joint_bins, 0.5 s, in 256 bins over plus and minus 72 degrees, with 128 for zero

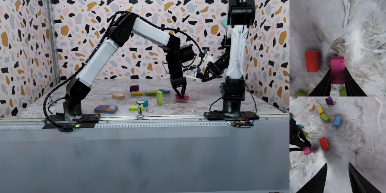R joints -17 95 58 -54 -42 -73, 297 -283 90, 21 64 -74, 85 -49 -18, 50. L joints -64 130 107 -53 6 29, 200 -146 40, -1 -25 -97, -100 6 -1, 28. Camera -866 68 347, 96 -4 -28, -4 -100 0

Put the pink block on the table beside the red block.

128 128 128 128 128 128 138 128 128 128 128 128 129 0
